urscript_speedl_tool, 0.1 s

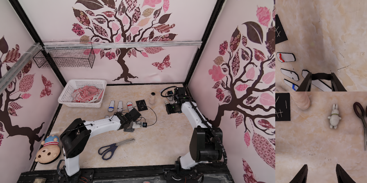R 230 755 494, -10 91 41, 97 0 23, 52. L -45 835 421, 14 90 41, -7 42 -90, 36. Camera 894, 0 75 66, 100 0 0

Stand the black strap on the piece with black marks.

speedl(in_tool([0.000, 0.000, 0.000, 0.00, 0.00, 0.00]), a=5) # right
rq_move(114) # right
speedl(in_tool([-0.055, -0.064, 0.021, 0.25, 0.07, -0.69]), a=5) # left
rq_move(169) # left
